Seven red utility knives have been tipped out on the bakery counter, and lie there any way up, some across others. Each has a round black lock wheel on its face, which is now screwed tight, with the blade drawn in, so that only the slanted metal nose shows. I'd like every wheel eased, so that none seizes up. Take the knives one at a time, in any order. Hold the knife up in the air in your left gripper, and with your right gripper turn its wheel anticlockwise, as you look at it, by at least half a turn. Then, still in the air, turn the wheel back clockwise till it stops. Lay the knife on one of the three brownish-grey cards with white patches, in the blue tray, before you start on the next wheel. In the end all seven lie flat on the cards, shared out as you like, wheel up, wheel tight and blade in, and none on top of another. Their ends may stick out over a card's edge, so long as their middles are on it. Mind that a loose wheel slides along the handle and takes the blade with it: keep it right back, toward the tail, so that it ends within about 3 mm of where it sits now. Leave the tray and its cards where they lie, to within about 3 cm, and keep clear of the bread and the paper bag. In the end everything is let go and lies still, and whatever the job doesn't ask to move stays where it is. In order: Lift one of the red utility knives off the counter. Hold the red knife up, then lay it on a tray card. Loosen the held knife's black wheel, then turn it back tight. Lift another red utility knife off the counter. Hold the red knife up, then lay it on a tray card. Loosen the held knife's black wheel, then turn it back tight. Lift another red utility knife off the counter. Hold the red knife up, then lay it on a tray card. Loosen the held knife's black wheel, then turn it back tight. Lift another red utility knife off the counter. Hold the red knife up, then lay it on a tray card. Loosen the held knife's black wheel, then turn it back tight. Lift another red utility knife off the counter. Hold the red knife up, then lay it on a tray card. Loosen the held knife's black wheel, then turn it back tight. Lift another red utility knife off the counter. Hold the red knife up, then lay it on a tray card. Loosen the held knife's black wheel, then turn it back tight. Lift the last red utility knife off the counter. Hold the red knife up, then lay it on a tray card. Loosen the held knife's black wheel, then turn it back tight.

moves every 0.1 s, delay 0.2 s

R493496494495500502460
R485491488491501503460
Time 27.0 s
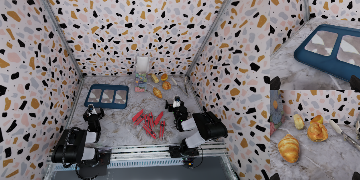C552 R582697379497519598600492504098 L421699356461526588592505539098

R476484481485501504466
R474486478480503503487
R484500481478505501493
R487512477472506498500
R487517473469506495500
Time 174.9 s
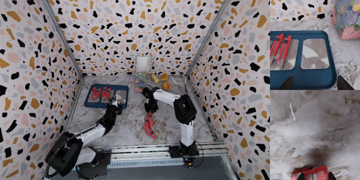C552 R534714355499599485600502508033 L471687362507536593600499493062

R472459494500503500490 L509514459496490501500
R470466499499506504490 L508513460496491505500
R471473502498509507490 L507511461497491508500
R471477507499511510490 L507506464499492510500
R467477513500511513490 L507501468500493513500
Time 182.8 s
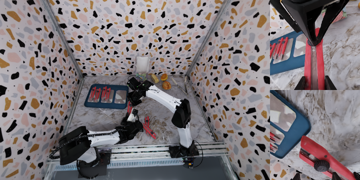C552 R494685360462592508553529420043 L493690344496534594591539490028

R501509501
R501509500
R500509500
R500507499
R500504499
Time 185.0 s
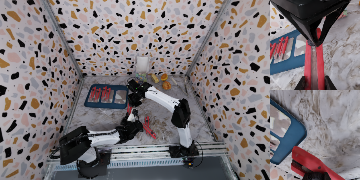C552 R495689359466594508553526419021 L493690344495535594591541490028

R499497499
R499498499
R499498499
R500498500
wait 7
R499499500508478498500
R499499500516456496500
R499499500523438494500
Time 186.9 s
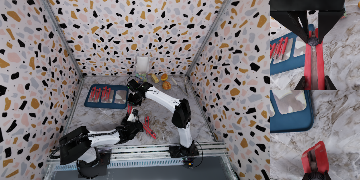C552 R496689360465593508594535497021 L493690344495535594591540490028

R501500502530420491500
R501500502530420491500
R501501502531420491500
R501502503531420491500
R501502503531420491500 L498501499
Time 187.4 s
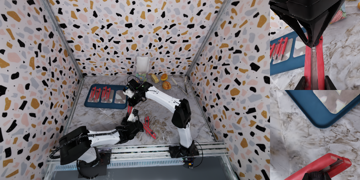C552 R495688360464593507552513584021 L493690344496534594591539490028

R501502504532420491500 L498501499
R501502505532421491500 L498501500
R502502506532421491500 L498501500
R502502507527436492500 L498501499
R501502508522451494500 L498501499
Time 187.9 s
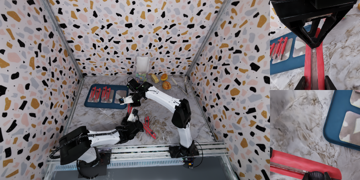C552 R495688359464593505458479589021 L493690344496534594592538490028

R501502508515468496500 L498501499
R501502509511478497500 L498501499
R501502510505496498500 L498501499
R501502510499510499500 L498501499
R501502511491533501500 L498501499
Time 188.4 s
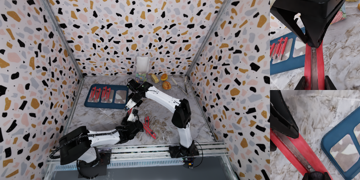C552 R495688359465593505424468557021 L493690344496534594592538490028

R501502511483551503500 L498502499
R501504510477564504500 L499503499
R502504510474571505500 L499503499
R502505510473575505500 L499504499
R502505510472577505500 L499504499
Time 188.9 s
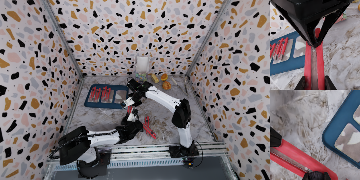C552 R495687360464593506462480590021 L493689344496534594592538490028

R502505509471577505500 L499504499
R502505509470578505500 L499504499
R502505508470578506500 L499504499
R502506508470578506500 L499505499
R501507507469578506500 L499505499
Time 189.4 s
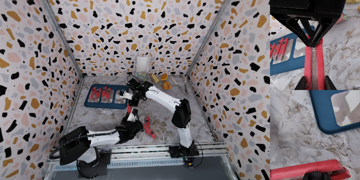C552 R495687360464593508546510588021 L493689344496533594592538491028

R500506507469578506500 L499505499
R500506507469577507500 L499505499
R499506507470577507500 L499505499
R499506507470577507500 L499505499
R498506507470577507500 L500505499
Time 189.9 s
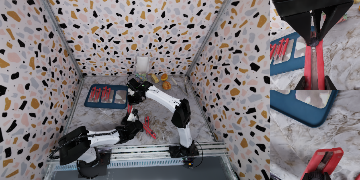C552 R496687360464593508593534514021 L493689344495533594592538491028

R497505507470577507500 L500505499
R496505507470577507500 L500505499
R494504506476564506500 L500505499
R492504505481551505500 L500505499
R492503505488534503500 L500505499
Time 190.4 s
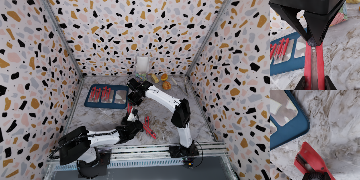C552 R496687359466594507564529429021 L493689344495533594592538491028

R493503507493521502500 L500504499
R493502508497514502500 L500504499
R493502508498510502500 L500504499
R493502508499507502500 L500503499
R493502508500506502500 L500503499
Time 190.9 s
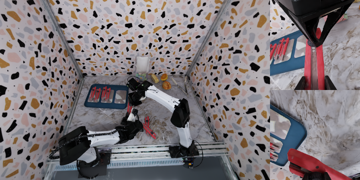C552 R495687359467594507544522413021 L493689344495533594592539491028

R494501508500505502500 L501502499
R495499508502504502500 L502501499
R495498508502503502500 L502500499
R496497507503502502500
R496497507503501502500 L502499500
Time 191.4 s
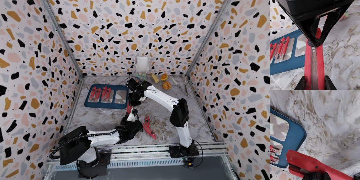C552 R495688359467594505540519410021 L492690344494534594591540491028

R496497506503500502500 L502499500
R496497505503499502500 L502499500
R496497505503499502500 L502499500
R496497505503499502500 L502499500
R496497505503499502500 L502499500
R496497504503499501500 L503499500
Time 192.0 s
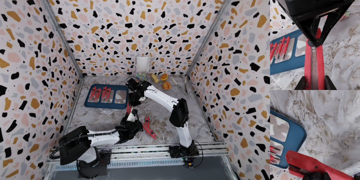C552 R494688359467594505539519410021 L492690344494534594591540491028

R497497504 L503499500
R498498504 L503499500
R499499503 L504499499
R499499503 L504500499
R499499503 L504500499
